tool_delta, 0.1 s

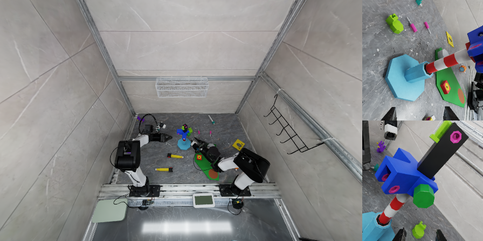R 100 734 429, -60 1 80, 62 -62 48, 33. L -93 782 480, 89 39 25, 46 -72 -52, 48. Camera 910, 0 76 65, 100 0 0

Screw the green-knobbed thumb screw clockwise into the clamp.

R493492501501501528499 L503498524475497489501
